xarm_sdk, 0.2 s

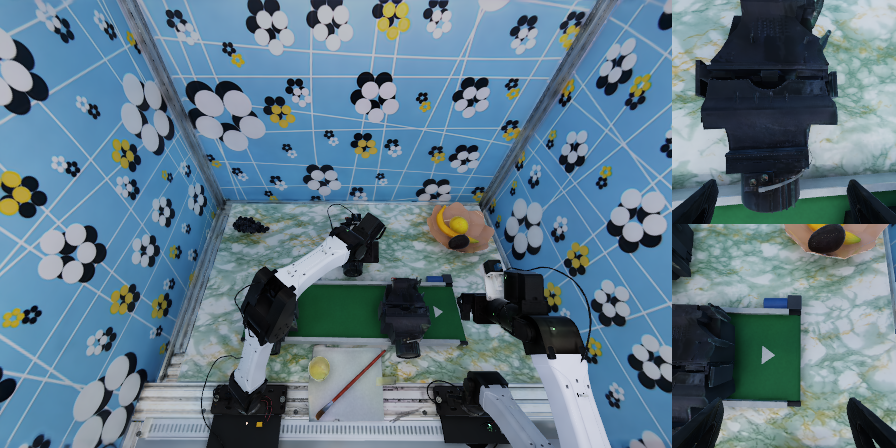R 199 -304 219, 59 1 -81, 1 -100 0, 91. L 398 2 142, 48 -10 -87, -5 -100 8, 92. Camera -105 70 923, 62 0 -78, 1 -100 0
right.set_servo_cartesian([198.8, -304.3, 219.3, -179.8, -35.8, 0.4])
right.set_gripper_position(837)
left.set_servo_cartesian([398.0, 2.4, 142.2, 174.5, -29.1, -0.3])
left.set_gripper_position(843)

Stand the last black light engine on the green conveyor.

right.set_servo_cartesian([198.7, -304.3, 219.2, -179.8, -35.8, 0.4])
right.set_gripper_position(850)
left.set_servo_cartesian([389.7, 10.8, 133.1, 176.1, -25.6, -1.4])
left.set_gripper_position(850)
